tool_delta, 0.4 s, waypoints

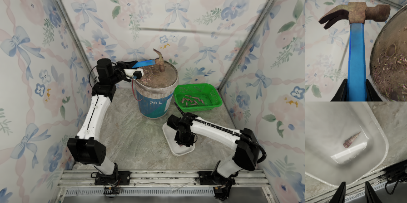R 195 763 283, 13 99 -8, 92 -15 -36, 30. L -87 406 579, 67 2 74, 19 96 -20, 25. Camera 884, 0 78 63, 100 -1 0

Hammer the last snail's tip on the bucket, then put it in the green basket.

R522492517504511548499 L500500500500500500475
